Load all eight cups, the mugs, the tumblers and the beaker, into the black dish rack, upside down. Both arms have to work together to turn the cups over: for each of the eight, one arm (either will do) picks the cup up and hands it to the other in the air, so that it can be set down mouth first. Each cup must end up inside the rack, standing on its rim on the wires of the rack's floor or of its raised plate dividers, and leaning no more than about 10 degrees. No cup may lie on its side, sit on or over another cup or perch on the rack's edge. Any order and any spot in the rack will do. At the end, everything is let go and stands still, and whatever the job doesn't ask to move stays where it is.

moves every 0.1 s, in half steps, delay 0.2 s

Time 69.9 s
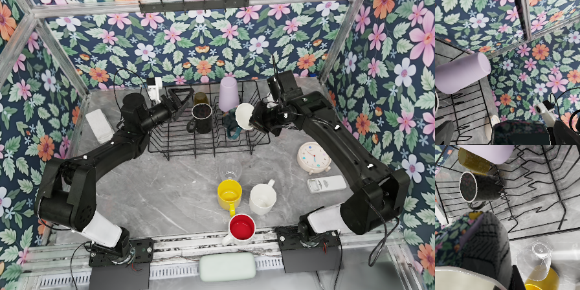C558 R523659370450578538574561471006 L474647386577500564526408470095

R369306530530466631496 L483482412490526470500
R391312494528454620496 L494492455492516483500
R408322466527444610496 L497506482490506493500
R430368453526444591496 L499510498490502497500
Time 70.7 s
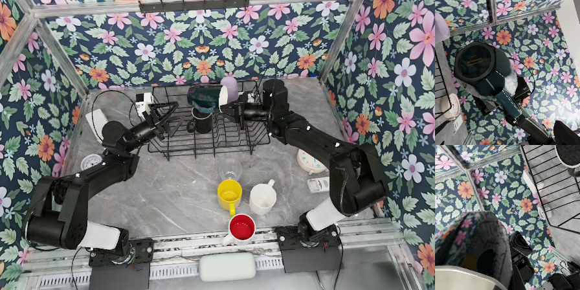C558 R497651377405518523508592462006 L471641368584481550496405470095

R493426490536490520496 L498514501492500500500
R492408492542490520496 L499512502492500500500
R492410492543492518496 L499508502
R492416492539492517496 L499506502
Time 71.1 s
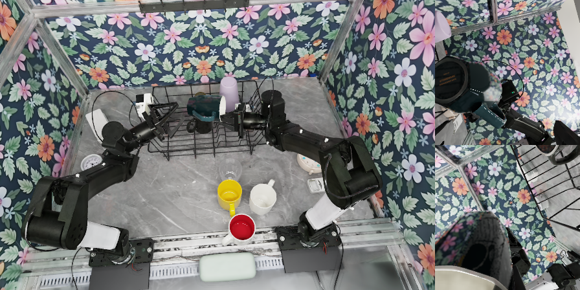C558 R496658374403516518506589456006 L470642368584482550496404472095

R494418492537492517496 L499506502
R494420492537494517496 L499504502
R495428495534496514496
R497434497530498513496
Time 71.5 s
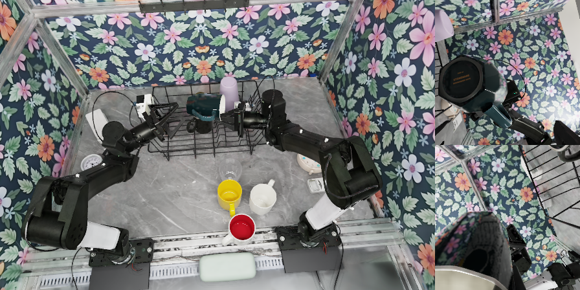C558 R496656374402513517505591459006 L470643368584483551496404474095

R498444499524498511496
R498456501519500507496
R498474501511500505496
R499492502
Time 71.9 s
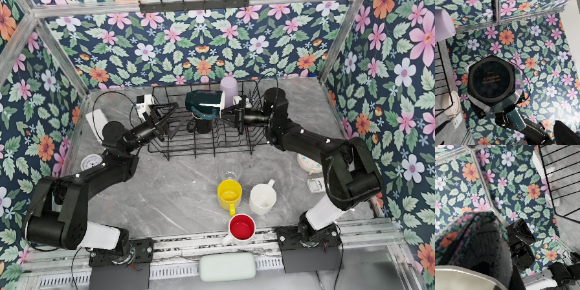C558 R496650373401507516502595468006 L470643368584483551496403475095

R499504502
R499508504
R499510504
R499510504
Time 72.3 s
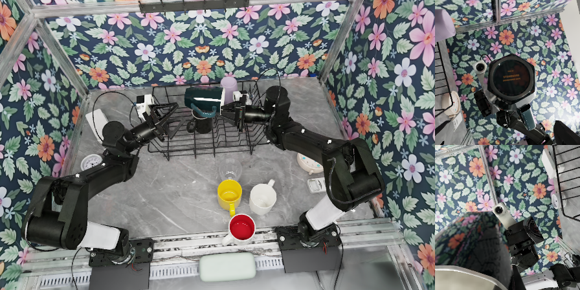C558 R496646373401504515500596473006 L470643368584483551496403475095

R501510504
R501510502
R501510502
R501510502
R499508502
R501508502
R501508502
R501508502
R499508502 L509496511499494502500
R499508502 L517492521499490504500
R499506502 L536484533501488504500
R501506502 L555474540503490503500
R499506502 L566474546504494501500
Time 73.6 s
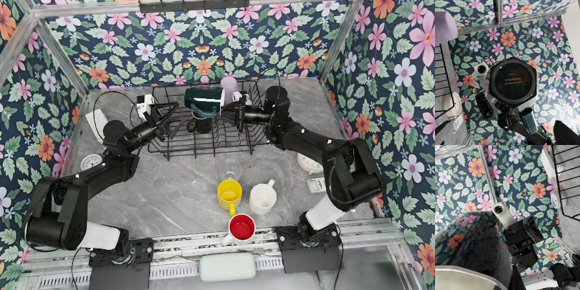C558 R496647373401504515500596473006 L471643369584484553497403476095

R499504502 L566488554
R499504502 L557500547498496501500
R499504502 L548500536499498502500
R499504502 L531500523
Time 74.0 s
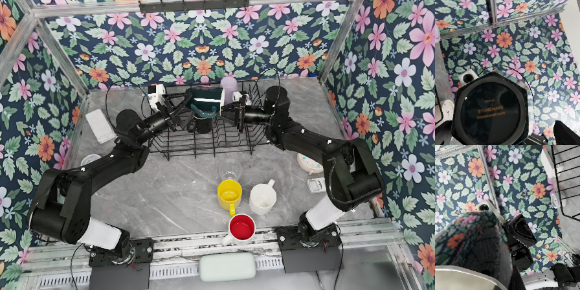C558 R496647373401504515500596472006 L481638374583483552497404473095

R499504502 L518500518
L509504511
L509504511
L509504511
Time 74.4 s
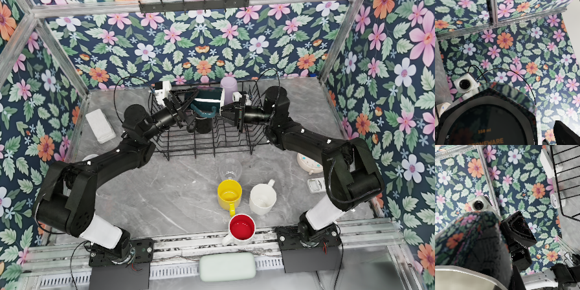C558 R496647373401505516500596472006 L485637377584483552497404473095

L510504509
L509504507
L507502504
L503500503
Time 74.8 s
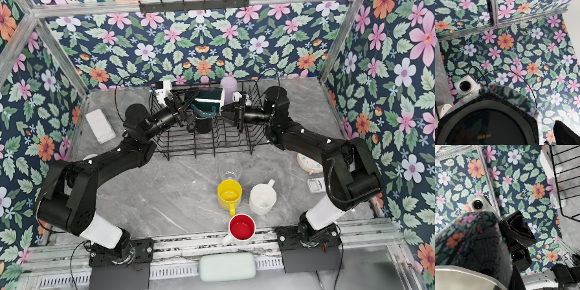C558 R496647373401505516500596472006 L485637377583483553498404473095

hold
hold
hold
L500500500500500500460
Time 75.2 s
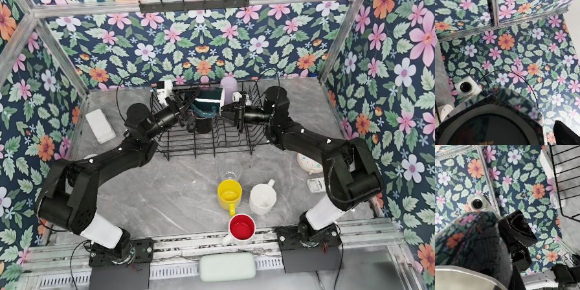C558 R496647373401505516500596472006 L486638378583483553498404472095

L500500500500500500460
L501496498502500499460
L499494496502500499460
L499494496502500499460
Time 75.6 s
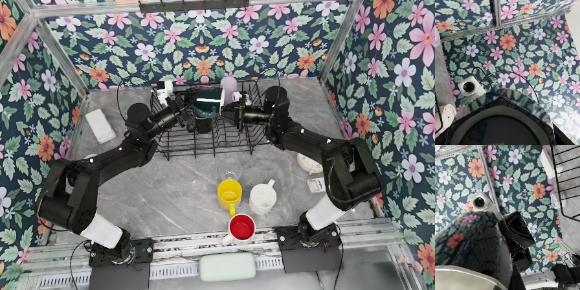C558 R495647373401504516500596472006 L486638378583484554499404474078

L499494496
L501494496
L499494498
L499494498
L499494498
L501494496
L501494496
L499496498
L499496498
L501496498
L499494498
L499496498
L499496498
L501496498
L501494498
L501494498
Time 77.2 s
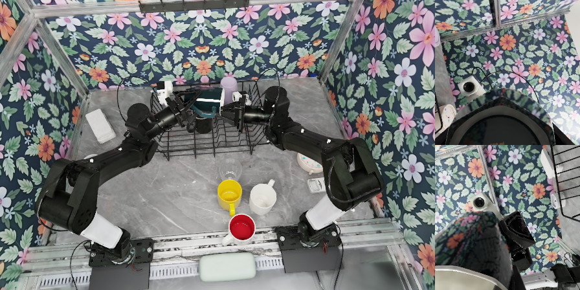C558 R495647373401504515500596473006 L486638378583484554499404473078

L501494498
L501496498
L501496498
L501496498
L501496498
L501496498
L501496498
L501496498
L501496498
R501502498500500500532 L501496498
R501502498498500499532 L501496498
R510504493501498498521 L494494498502502501490
R520504487501494498500 L483492501502502501490
R546510484497496497500 L467498505
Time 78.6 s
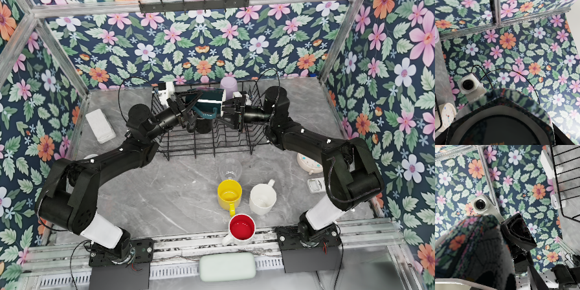C558 R496647374401504516500596472036 L487639377583484553499404474078

R569518482495496495500 L453502512498498501490
R564536493490506485500 L444514544490486507490
R545552504484512477500 L445524570484476512490
R498584508480514453500 L451540613473462528490
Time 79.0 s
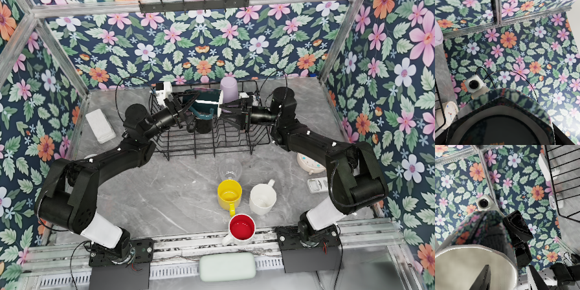C558 R502648374402506519500596471036 L484640378584485553499403474078

R466610511478518431500 L457554652468448541490
R446616491491510408500 L451576673462438560490
R449628469497500391500 L441606672455432577490
R476646443503488378500 L429626642451438594490
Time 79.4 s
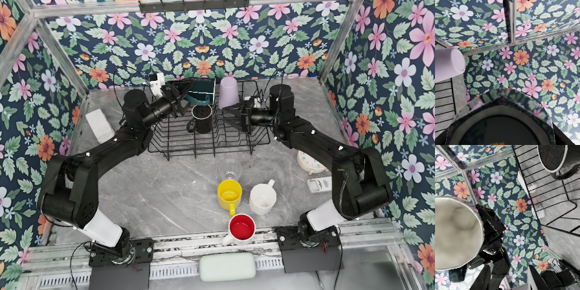C558 R501655375407526525516592464036 L479640393575497566513403481078

R502650426509478372500 L418630612448444604490
R533646414514464371500 L408624568447456614490
R551634408517454372500 L401614534444466619490
R569614411518444376500 L392596499442476623490
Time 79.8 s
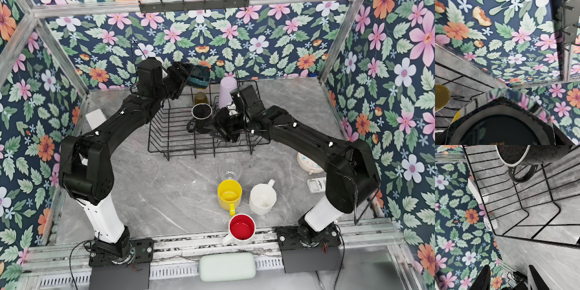C558 R490669367430567523562574473036 L471649417545533583552415506078

R581596413519438381500 L385582474440484624490
R582568423516436390500 L388564464447490616490
R579546433516436399500 L394548462451494607490
R561528453512448422500 L421562484467496580490
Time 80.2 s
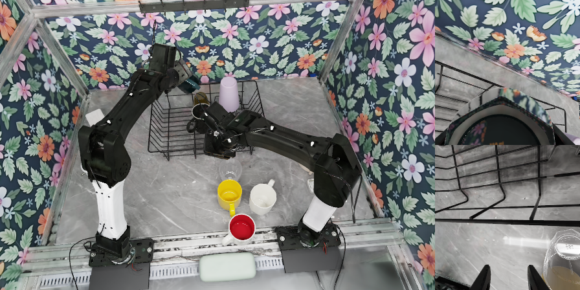C558 R493683353469593519595531502036 L461656423509563578586455526078

R547518467508460442500 L446578506482496557490
R534514483502478463500 L465624513486496535490
R521512491498488479500 L479656521490496520490
R519512493494494484500 L481654509484496514490
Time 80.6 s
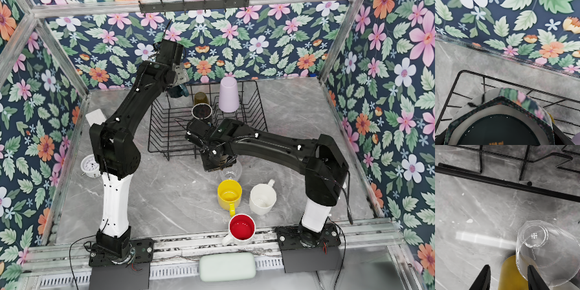C558 R498686346494597523596500527036 L454661424486568572595488529078

R517514492494496486500 L478630496482496514490
R519514493494498486500 L478570496488496511490
R519514493494498486500 L478528496493494509490
R519514493494498486500 L480510498496494507490
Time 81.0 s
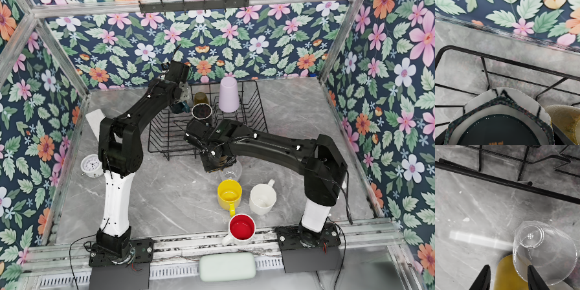C558 R498686346495597524595497530036 L453683424482573566596497529078

R517514490494498486500 L478512496493494509490
R517512492493498488500 L477514493493494509490
R512506493496498493500 L477514493493494509490
R507502496 L477514492493494509490
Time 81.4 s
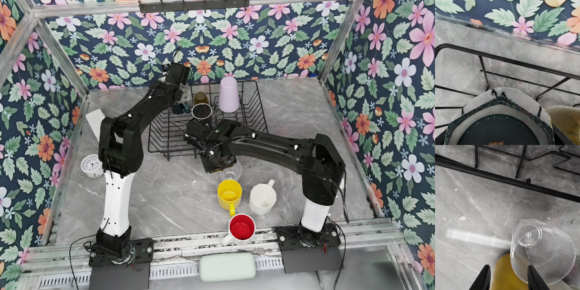C558 R499687345498597523595494530036 L454684425483572567596496529078

L481516493492496508490
L488512492492498506490
L491508493495498503490
L493500494
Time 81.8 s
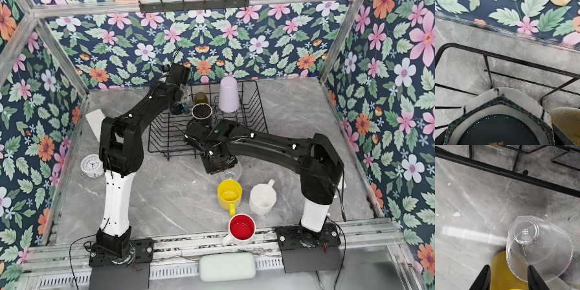C558 R500688345501598522595492531036 L452685424480573566595499531078

L496496499
L496496499
L496496499
L498496499
L498496499
L498496499
L498496499
L498496499
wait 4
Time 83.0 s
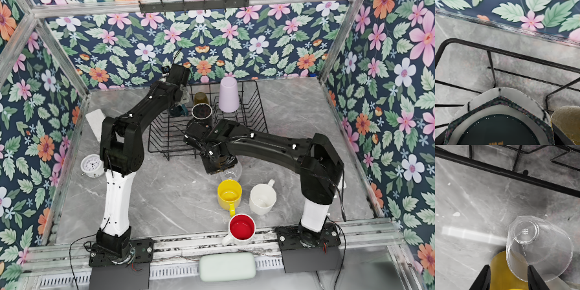C558 R500688345501598522595492531036 L452686424478574564595501531078

hold
L501496498
L500494500
L502492501
L501490502
L501490502
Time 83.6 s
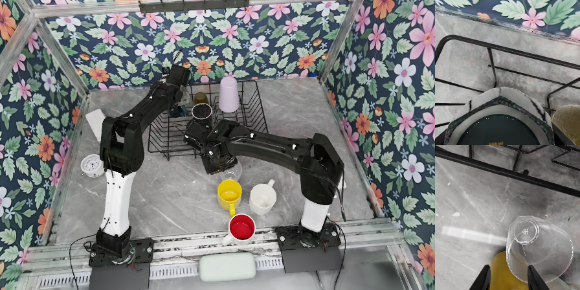C558 R500688345501598522595492531036 L451687423478574563595501531078

R492512508503500505500 L498494516504504499490
R481528515506500510500 L492500529509504498490
R484554514504500507500 L489512532509504498490
R484570512504500507500 L489528530506504500490
R492566506501500502500 L497540518
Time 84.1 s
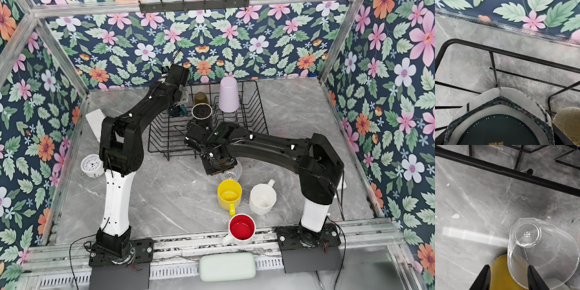C558 R500691345500597522595493531036 L450686425478573565595501531078

R499560504499500498500 L504548509496506501490
R499540504 L509546507496506501490
R501530502497500495500 L510542507496504499490
R502524501497500495500 L509544505496504499490
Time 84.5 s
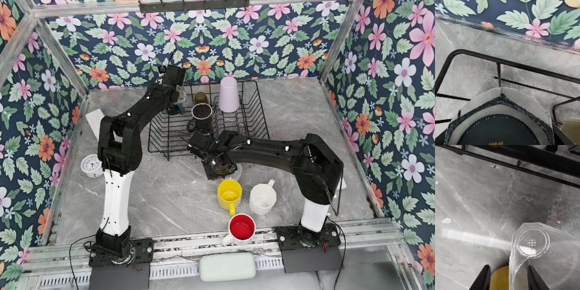C558 R500699345499597523595494531036 L448687426478571566595500532078

R501520502 L509546505494504500490
R501520502497500495500 L509544505494504500490
R502520501497500495500 L509538505494504498490
R502520501495500495500 L509540505494504498490
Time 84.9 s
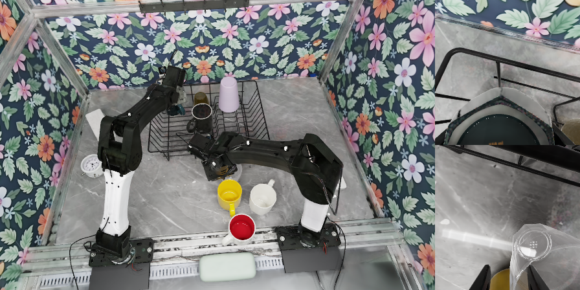C558 R500700345498597523595494531036 L448688426478571567595500532078

R502516501497500495500 L509540505494504498490
R502510501 L509538505494504500490
L505534504496504501490
L504518501
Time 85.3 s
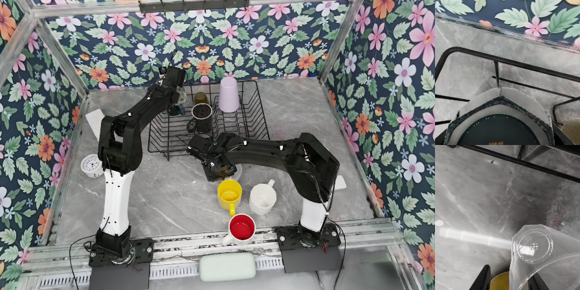C558 R500703345501598522595492531036 L448690427478572566595500531078

L502506499
L501508498
L501506498
L501506498
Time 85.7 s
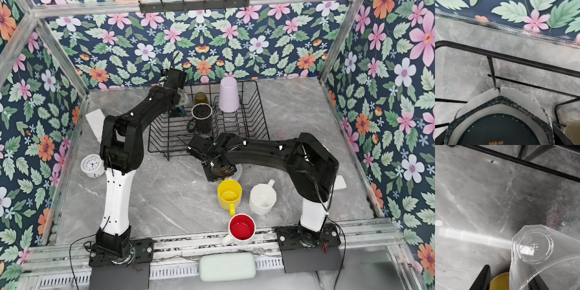C558 R500703345501598522595492531036 L449692427479572566596500530078

L501506498
L501506498
L501506498
L499506498
L501506498
L501506498
L499506496
L499506496
L499506496
L499506496
L499506496
L499506496
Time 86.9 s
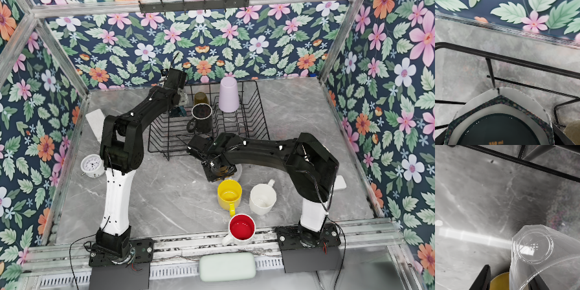C558 R500703345501598522595492531036 L449692428479572567596500529078

L499506496
L499506496
R500498500500500500464 L499506496496500499518
R500498500500500500464 L499506496496500499518
R500498500500500500486 L499506496496500499516
R500498500500500500494 L499504496
R500498500500500500494 L499504496
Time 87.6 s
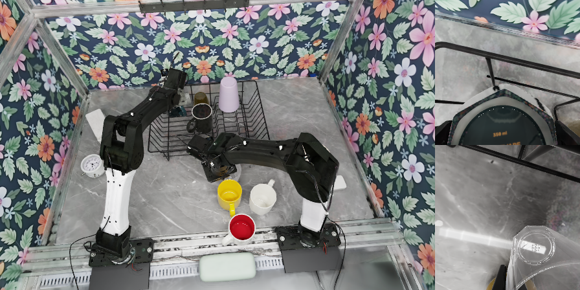C558 R500703345501598522595492531008 L449692428479572567596500529094

R500498500500500500494 L499504496
R502500501 L497504495
R502500499499498498494 L497504497
R511492499497498495494 L499496489498498501500
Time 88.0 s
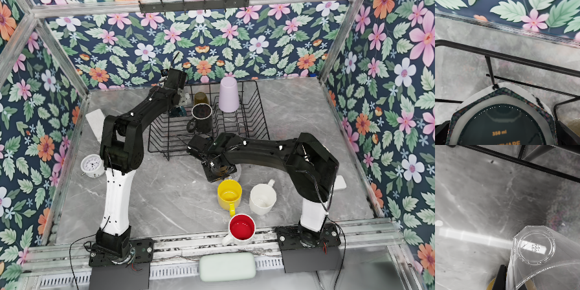C558 R500703345501598522595492531008 L449693427480572566596500529094

R519486497494498492494 L500488479
R529454500493498490494 L505468462497498503500
R531422500491500487494 L509444444497498503500
R524378496492500492494 L520400435
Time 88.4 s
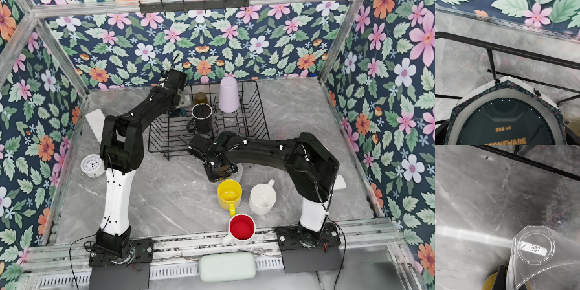C558 R502702345503598520594490532008 L449695426479574564595501530094

R522348489493500494494 L530370430509498498500
R498334493497502510494 L532358436516498488500
R478332498502506523494 L528366444521496479500
R431356518507514556494 L529382450523496457500
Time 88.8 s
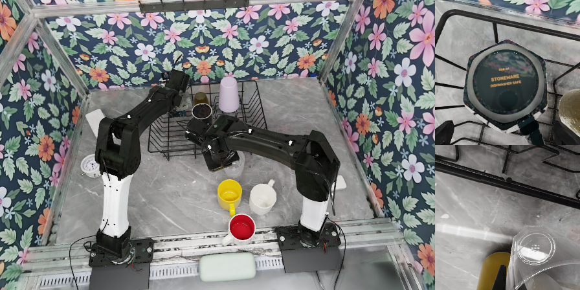C558 R502685347505598519594489531008 L452687417480576561596502529094

R388384535509520586494 L542392454524500436500
R369406544504524609494 L545390457530504415500
R350404551505524630494 L543378464537506398500
R363386542503516636494 L535368456537510392500
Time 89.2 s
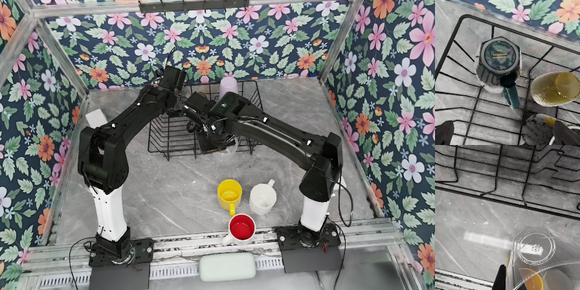C558 R493666352482595524596511525008 L456674407493575566593482530094

R374360535506510641494 L534358447539514391500
R398330521508498640494 L540356424539524392500
R419308506512490641494 L543356406538530396500
R452294480518478634494 L542362387534538402500
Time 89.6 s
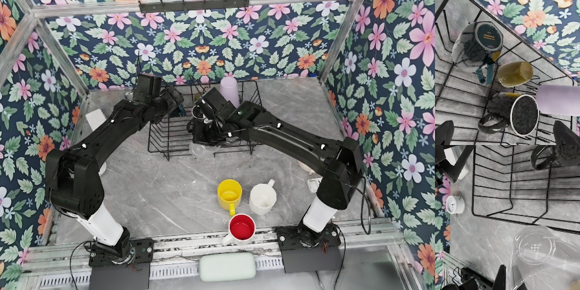C558 R480662357441576527581558511008 L457665396526564573573438528094

R476286460523468631494 L538366374534544408500
R508292434530460621494 L536384358531550419500
R532300416537456612494 L532400349531554428500
R541354414537462589494 L530420342528556439500
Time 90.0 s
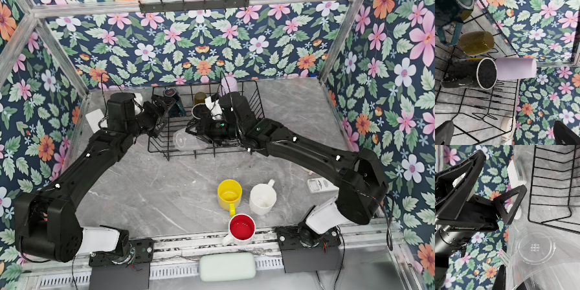C558 R476649357411537526541591510008 L458656378557538573539410517094

R542404418536466570494 L527440339527556449500
R529454442526476547494 L523458351524552461500
R519488464518486530494 L518472364521546471500
R508476477517490521494 L512482399518534482500
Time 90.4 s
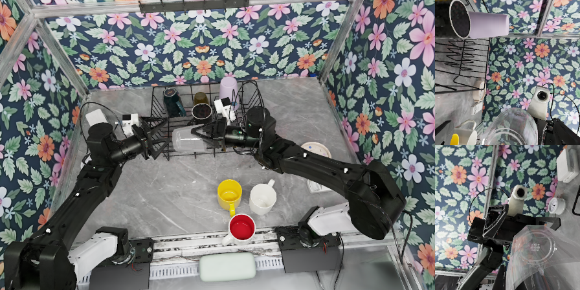C558 R481642349401505516508598517008 L460652355579514560512401508094

R502468484516492517494 L508490427515524490500
R499458487515494515494 L506486458514516494500
R501458488515494515494 L505484474513510497500
R501458488515494515494 L504478485515506498500
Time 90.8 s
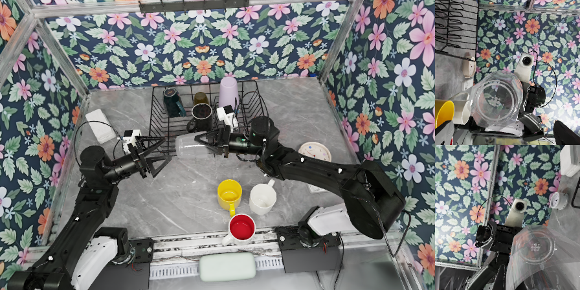C558 R483646347401502514504598518008 L461654341587504549502400505094

R501458488515494515494 L503476488517504499500
R501458488515494515494 L503478490515504500500
R501458488515494515494 L503480490515504500500
R501460490515494515494 L502482492513504499500
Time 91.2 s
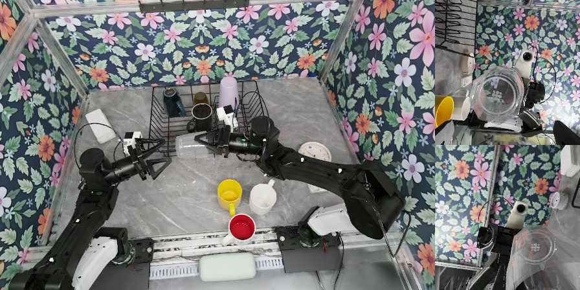C558 R483646346401501514504598518008 L461654340588503547501400505094

R500466492511496512494 L502486494510502501500
R501472496510498509494 L501494498
R501482498507500506494
R500488500
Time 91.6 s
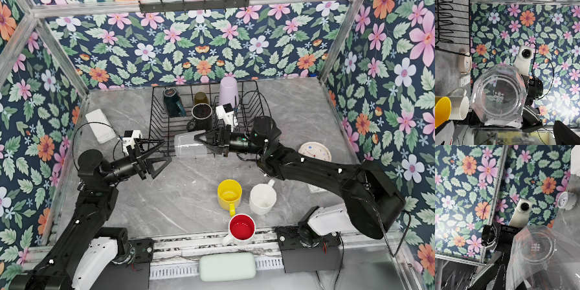C558 R483643345401497511499598522008 L461652339589500546501400499094

R500494500
hold
hold
hold
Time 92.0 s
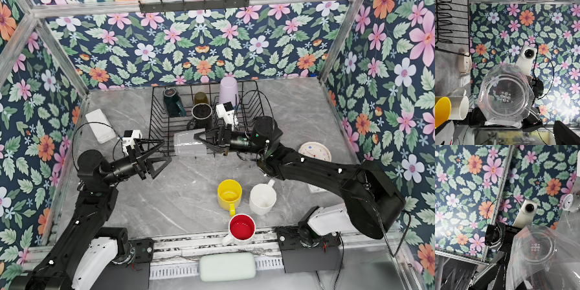C558 R483641345401494510497597524008 L461651339589500546501400499094

L511496513499492502500
L520492526501484504500
L546486536503486503500
L562478545506488502500
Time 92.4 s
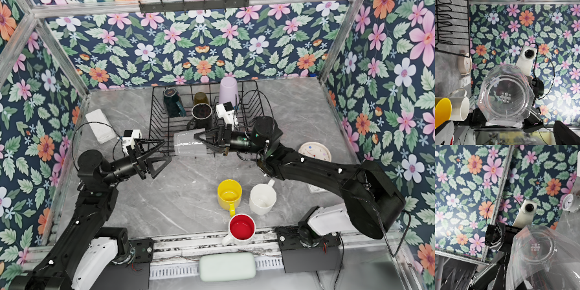C558 R483641345401494510497597524008 L462651339589500546501400498094

L559490540500494500500
L550492531500496500500
L526484520
L511472513509496498500
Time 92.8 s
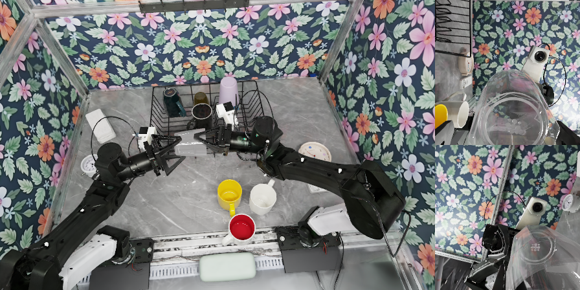C558 R483641345401494511497597524008 L473654343589504545504400502094

L504476509507496498500
L502476507507498498500
L503478505507498498500
L503478505507498498500
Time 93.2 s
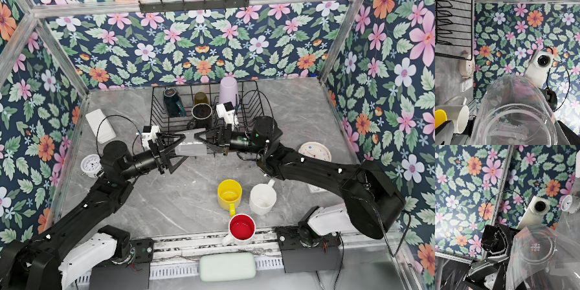C558 R483641345401494511497597524008 L474654344588505547505400502094

L503480503505500497500
L504486501
L502494501
hold
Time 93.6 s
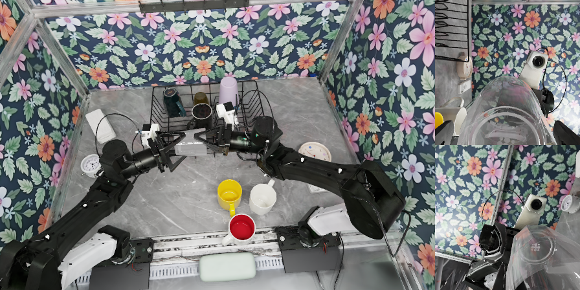C558 R483641345401494511497597524008 L475651345588503547504400500094

hold
hold
hold
hold
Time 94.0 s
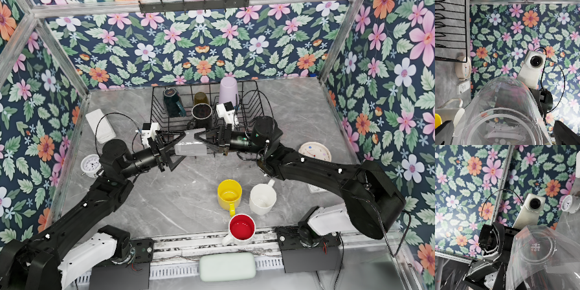C558 R483641345401494511497597524008 L475651345588503547504400499094

L500500500500500500460
L500500500500500500460
L500500500500500500460
L500500500500500500460
L500500500500500500460
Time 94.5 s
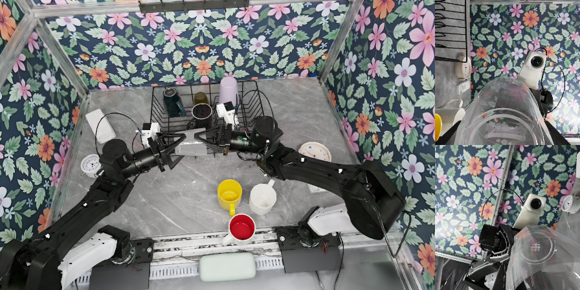C558 R483641345401494511497597524008 L475651345588503547504400499072

L500500500500500500460
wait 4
R500502500498498499530
R501502498498498499530 L501502498
R510502494498496499521 L495502495498502499490
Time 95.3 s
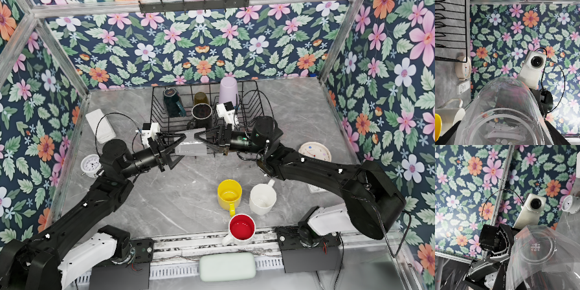C558 R483641345401494511497597524011 L475651345588503547504400499072

R519504491498492499500 L490502491498504499490
R544514498497494495500 L476508491497504503490
R565530504494496492500 L462514489496504505490
R564566510492504477500 L452522509499496518490
